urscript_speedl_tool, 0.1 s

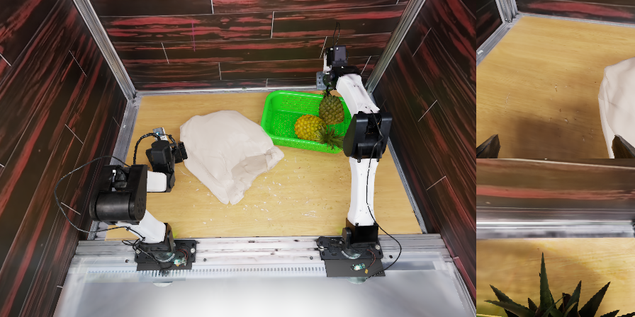R 346 727 815, 15 71 69, 99 -15 -6, 9. L -298 809 557, -21 45 87, 97 -1 24, 90. Camera 884, -2 85 52, 100 3 0

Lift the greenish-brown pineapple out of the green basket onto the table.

speedl(in_tool([-0.011, -0.004, 0.014, 0.01, -0.03, 0.02]), a=5) # right
rq_move(255) # right
speedl(in_tool([0.000, 0.000, 0.000, 0.00, 0.00, 0.00]), a=5) # left
rq_move(0) # left
